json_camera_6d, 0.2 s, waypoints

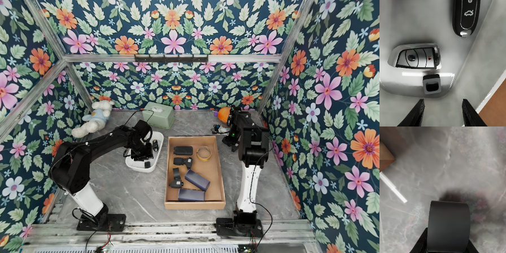R 242 98 1042, -4 60 80, 51 -68 53, 35. L -222 166 916, 17 57 80, 97 -24 -4, 50. Camera 882, 1 -64 -77
{"right": {"position": [0.242, 0.098, 1.042], "rotation": [-0.858, -0.432, 0.277, 0.511, -0.677, 0.529], "gripper": 0.035}, "left": {"position": [-0.222, 0.166, 0.916], "rotation": [-0.166, -0.785, 0.597, 0.971, -0.236, -0.041], "gripper": 0.050}}

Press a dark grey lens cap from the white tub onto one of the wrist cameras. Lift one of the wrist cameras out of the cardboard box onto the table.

{"right": {"position": [0.247, 0.111, 1.041], "rotation": [-0.836, -0.448, 0.316, 0.547, -0.641, 0.539], "gripper": 0.000}, "left": {"position": [-0.234, 0.180, 0.918], "rotation": [-0.189, -0.755, 0.628, 0.973, -0.228, 0.019], "gripper": 0.051}}
